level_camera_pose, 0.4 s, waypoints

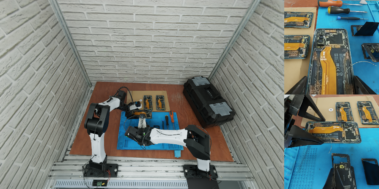R 15 795 380, 1 63 78, 100 -2 0, 1. L -25 827 498, 75 66 -1, -1 0 -100, 77. Camera 894, 1 77 64, 100 -2 0
R504699345501563578600498500001 L494707374575566499499500400077

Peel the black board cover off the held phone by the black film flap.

R502697345501563577600498500000 L494707374575566499499499400036
